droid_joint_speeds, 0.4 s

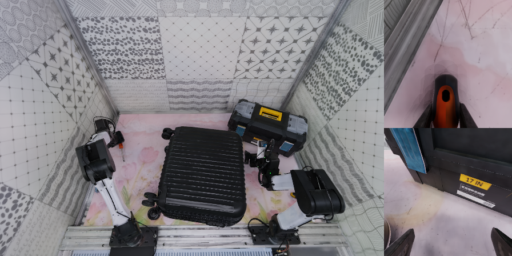R joints 1 91 21 45 0 1, 381 -296 66, 89 1 -46, 1 -100 -1, 92. L joints 23 127 91 -22 11 -5, 502 490 23, 53 2 -85, 38 -90 22, 29. Camera -104 58 895, 62 -1 -78, -1 -100 0

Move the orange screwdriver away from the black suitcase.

[0.00, 0.00, 0.00, 0.00, 0.00, 0.00, 0.00, 0.00, 0.00, 0.01, -0.02, 0.01, 0.00, 1.00]
